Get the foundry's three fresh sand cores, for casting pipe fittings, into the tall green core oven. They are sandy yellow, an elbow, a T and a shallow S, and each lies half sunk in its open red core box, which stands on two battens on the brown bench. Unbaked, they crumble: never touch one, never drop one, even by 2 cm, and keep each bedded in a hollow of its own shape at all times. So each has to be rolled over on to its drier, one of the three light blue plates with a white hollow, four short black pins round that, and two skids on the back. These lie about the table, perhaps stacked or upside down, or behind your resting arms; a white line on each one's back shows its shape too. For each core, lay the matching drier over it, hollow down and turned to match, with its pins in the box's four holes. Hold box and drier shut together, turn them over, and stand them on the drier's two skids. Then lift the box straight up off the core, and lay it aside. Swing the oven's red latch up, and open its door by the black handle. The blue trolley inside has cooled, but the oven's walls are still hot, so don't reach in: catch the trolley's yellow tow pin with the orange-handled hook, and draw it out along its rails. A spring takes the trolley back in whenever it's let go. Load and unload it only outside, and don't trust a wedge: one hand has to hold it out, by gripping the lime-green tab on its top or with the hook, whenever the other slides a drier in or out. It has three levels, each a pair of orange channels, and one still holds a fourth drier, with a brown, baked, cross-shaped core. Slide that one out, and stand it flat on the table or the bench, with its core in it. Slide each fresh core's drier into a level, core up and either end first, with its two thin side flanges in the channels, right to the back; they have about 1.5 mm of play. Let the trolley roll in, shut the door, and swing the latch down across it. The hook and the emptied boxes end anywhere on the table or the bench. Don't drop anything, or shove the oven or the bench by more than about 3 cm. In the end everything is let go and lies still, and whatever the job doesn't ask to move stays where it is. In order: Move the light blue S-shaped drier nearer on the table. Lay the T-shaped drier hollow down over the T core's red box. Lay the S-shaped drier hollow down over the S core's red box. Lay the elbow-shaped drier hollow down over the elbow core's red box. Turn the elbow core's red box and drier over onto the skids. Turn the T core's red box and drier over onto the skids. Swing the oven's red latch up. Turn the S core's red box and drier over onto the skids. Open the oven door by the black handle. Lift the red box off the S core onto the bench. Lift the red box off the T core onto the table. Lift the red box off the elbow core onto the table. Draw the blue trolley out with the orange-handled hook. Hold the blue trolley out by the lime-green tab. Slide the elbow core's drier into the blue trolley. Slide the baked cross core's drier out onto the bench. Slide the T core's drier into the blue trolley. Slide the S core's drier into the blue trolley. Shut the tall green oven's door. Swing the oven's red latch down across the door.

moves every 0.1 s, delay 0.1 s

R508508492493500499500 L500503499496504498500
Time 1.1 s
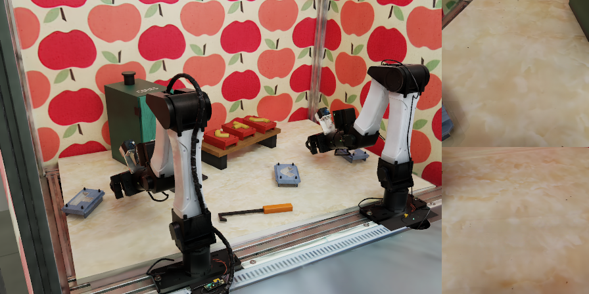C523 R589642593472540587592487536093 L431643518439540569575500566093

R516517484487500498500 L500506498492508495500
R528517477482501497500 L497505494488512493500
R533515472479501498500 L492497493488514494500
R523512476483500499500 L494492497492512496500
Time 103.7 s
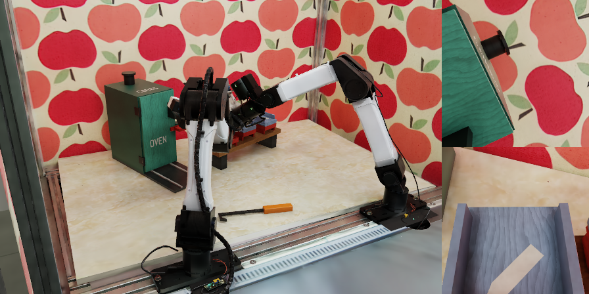C523 R501624581444558559572499570078 L470590556428476565539408510092

R501512499
R501504500
hold
hold
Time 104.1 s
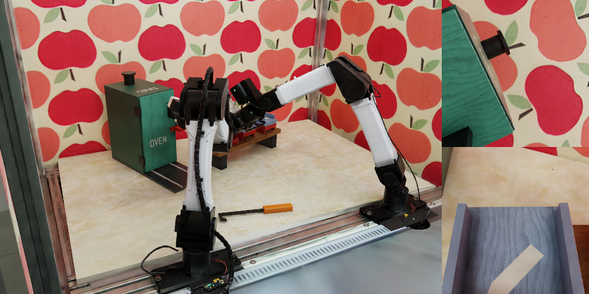C523 R502628580445561557571498571078 L470590556428476565539408510092

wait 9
R500500501
R500502502501501501490
R500502502
R500502501
hold
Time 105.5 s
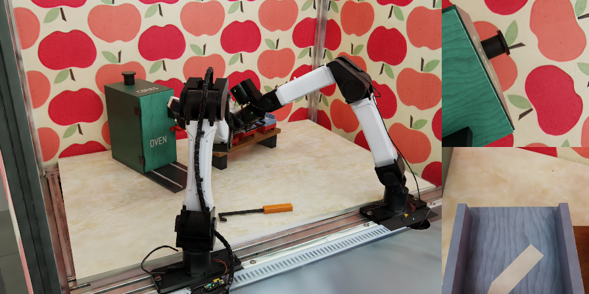C523 R501628580444560557571498571078 L470590556428476565539408510092

hold
R501502501
R501502501
R501502501
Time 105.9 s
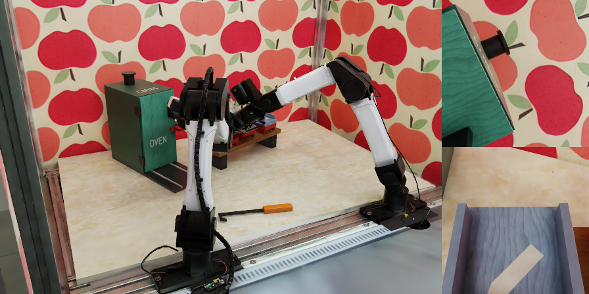C523 R501628580444560557571499571078 L470590556428476565539408510092

R501501501
R501501501
hold
hold
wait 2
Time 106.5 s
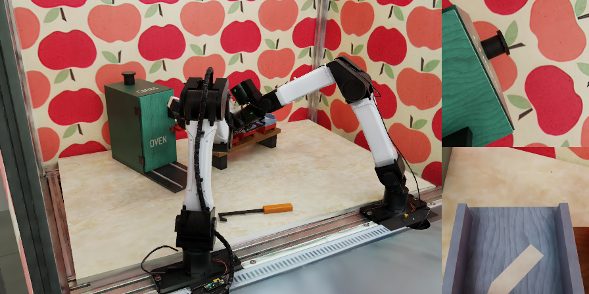C523 R502628581444560558571498570078 L470590556428476565539408510092

R500503500
R500505500
R500507500
R500509500
R499510501
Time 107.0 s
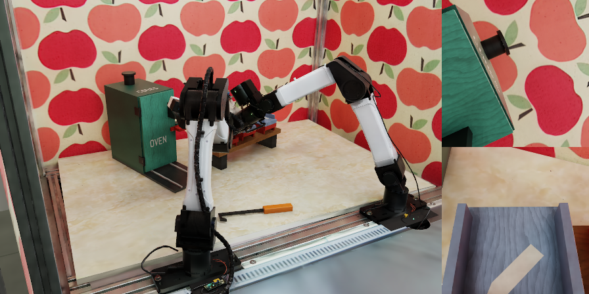C523 R502628581444559558571498570078 L470590556428476565539408510092

R498510501
R498511501
R499512501499499499490
R500511500
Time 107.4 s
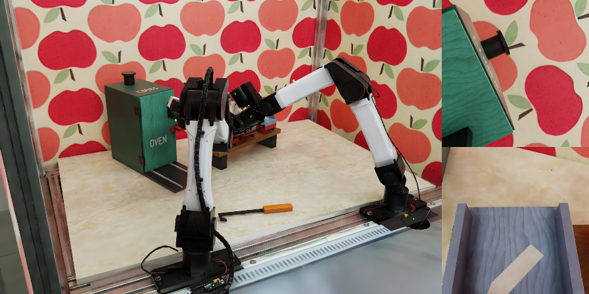C523 R501630581444559558571498570078 L470590556428476565539408510092

R500508500
R499505500
R499504500
R499504500
R499504500
R500504500
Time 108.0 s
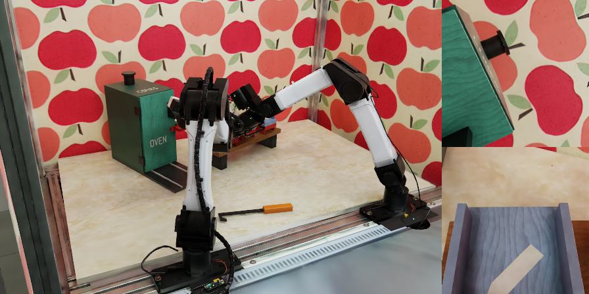C523 R501632581444559558571498570078 L470590556428476565539408510092

R500503500
R500503499
R500503499
R500503499
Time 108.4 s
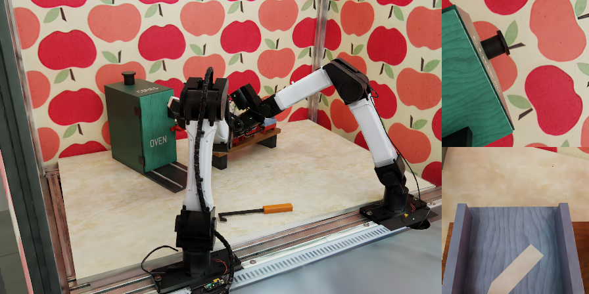C523 R501632581444559558571499570078 L470590556428476565539408510092

R500503499
R500503499
R501503500
R501503500
R501503500
R501502500
R501502500
R501503500
R501502500
R501502499
R501502499
R501502500
R501502500
R501502499
R496492500501500503514
R492481501502500507500
R494476499502501507511
R496467499503502508500
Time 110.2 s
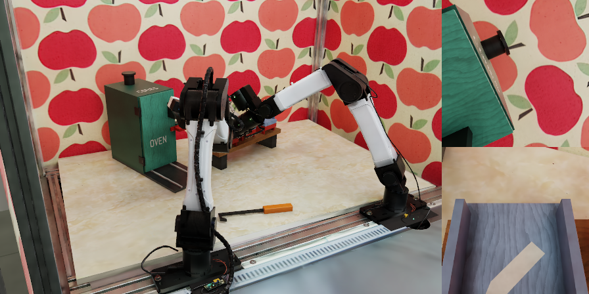C523 R501633581444560558571498571090 L470590556428476565539408510092

R497466496502502508500
R499464492502501508500
R506458487502501507500
R514450482502502507500
R518441477502502509500
R520437474501502511500
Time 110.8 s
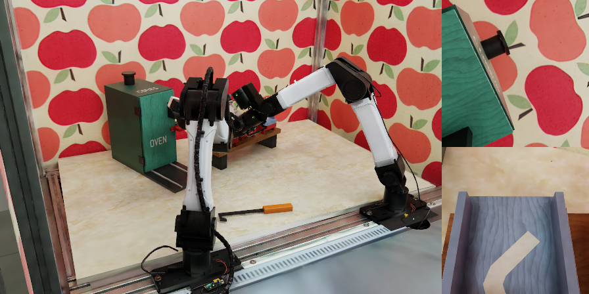C523 R504630579444560557571498571091 L470590556428476565539408510092

R514441481499503517500
R509449488497504522500
R505458492494505526495
R502461492492505529495
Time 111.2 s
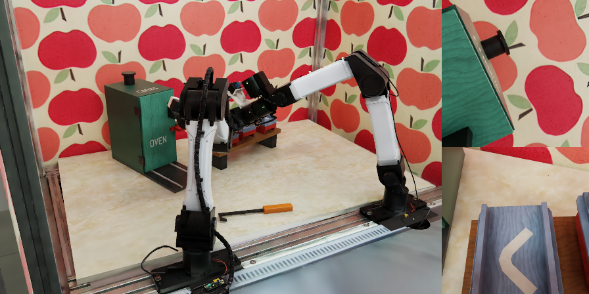C523 R508619574440556558572505569090 L470590556428476565539408510092

R501460491491505532493
R502457493490507535500
R503459493490507536493
R504464493489508535495
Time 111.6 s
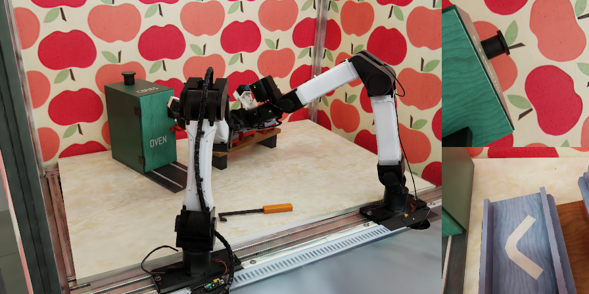C523 R510620572434551556573525563081 L470590556428476565539408510092

R504469491489507535493
R503470489488507534500
R503478491488508533494
R503483494488510532500
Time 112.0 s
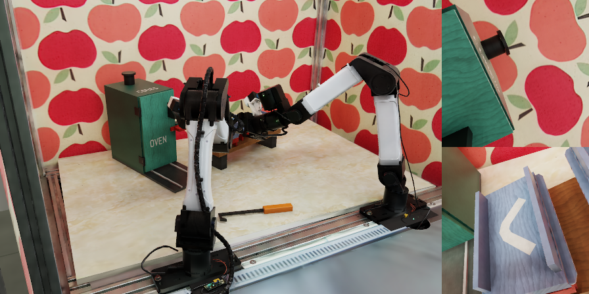C523 R513624569430544555571547552073 L470590556428476565539408510092

R503480494489510533493
R503477494490510534495
R503475495490510535494
R503475494490510536500
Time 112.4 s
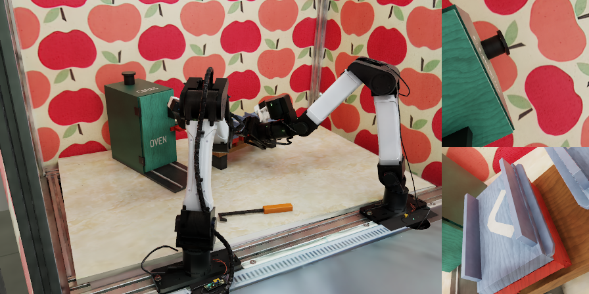C523 R516627568427537557564565540066 L470590556428476565539408510092

R503476494490510536493
R504475494490510536495
R504475494490510537493
R505474494490510537500
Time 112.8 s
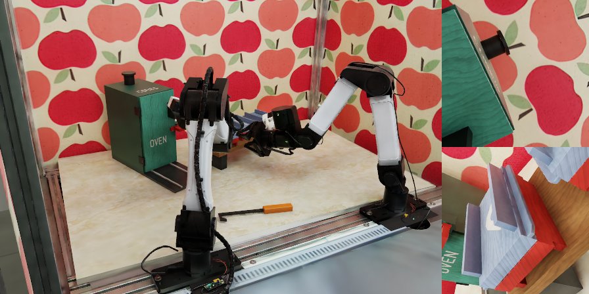C523 R518629566425525561548584525057 L470590556428476565539408510092

R506477494490509537494
R507480494490509537500
R508484494490508535494
R507488493490508533500
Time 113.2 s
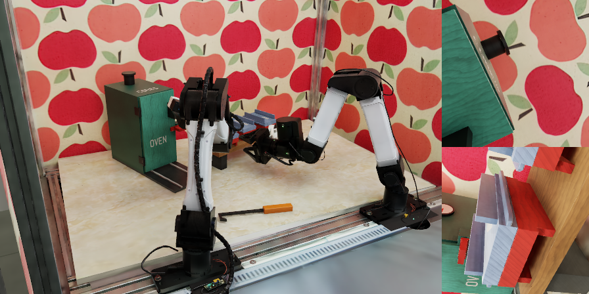C523 R519632564426513565527596511049 L470590556428476565539408510092

R505488495492506528500
R502487497493505523500
R502484499495504518500
R499481502497503515500
